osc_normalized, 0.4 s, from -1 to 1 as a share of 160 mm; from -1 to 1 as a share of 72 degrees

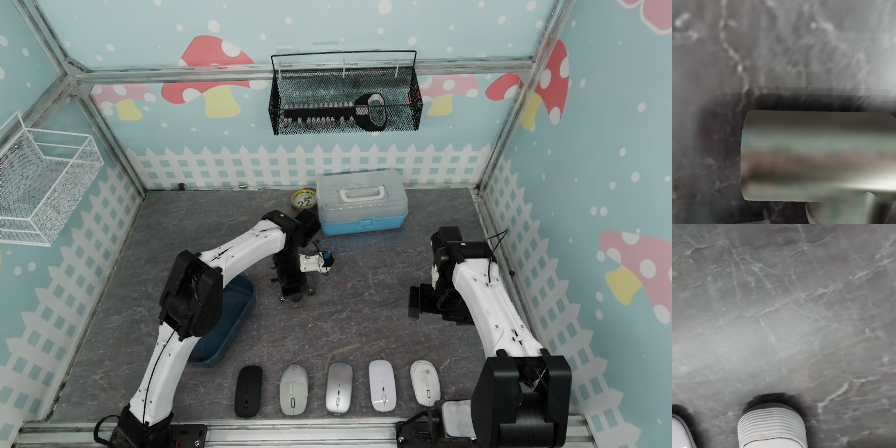R 221 -304 123, -1 0 -100, -15 -99 0, 92. L 366 40 23, -3 3 -100, -95 -31 2, 82. Camera -120 -81 888, 63 0 -78, -1 -100 -1

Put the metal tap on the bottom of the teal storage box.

[0.000, 0.000, 0.000, 0.000, 0.000, 0.000, -1.00, -0.001, 0.001, -0.002, 0.000, 0.000, 0.000, -0.76]
